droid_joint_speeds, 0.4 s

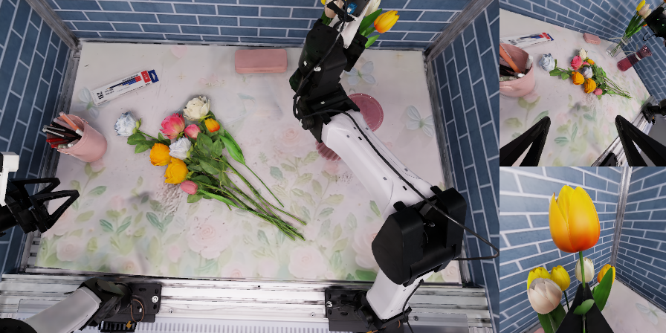R joints 24 121 98 24 59 0, 574 -208 312, 82 -57 0, -57 -82 -3, 1. L joints 52 82 63 -81 56 67, 236 380 196, 59 -59 -54, -35 -80 49, 92. Camera 146 -9 747, 26 0 -96, 3 -100 1

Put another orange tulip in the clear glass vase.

[0.03, 0.07, -0.27, 0.34, 0.03, 0.01, 1.00, 0.00, 0.00, 0.00, 0.00, 0.00, 0.00, 0.00]
